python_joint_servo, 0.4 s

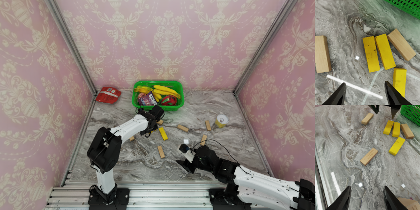R joints 55 53 20 -3 -4 -2, 165 -59 113, 42 69 -59, 85 -52 0, 52. L joints -34 106 78 -49 -19 -59, 352 127 90, 37 14 -92, 43 -90 4, 59. Camera -109 58 897, 62 0 -78, 0 -100 0
right.servo_j([0.952, 0.918, 0.356, -0.050, -0.062, -0.043])
right.gripper.move(0.052)
left.servo_j([-0.600, 1.850, 1.366, -0.851, -0.334, -1.022])
left.gripper.move(0.059)

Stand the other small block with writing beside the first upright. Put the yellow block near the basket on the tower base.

right.servo_j([1.220, 1.205, 0.508, 0.025, 0.464, 0.360])
right.gripper.move(0.054)
left.servo_j([-0.688, 1.995, 1.573, -1.001, -0.297, -1.106])
left.gripper.move(0.060)
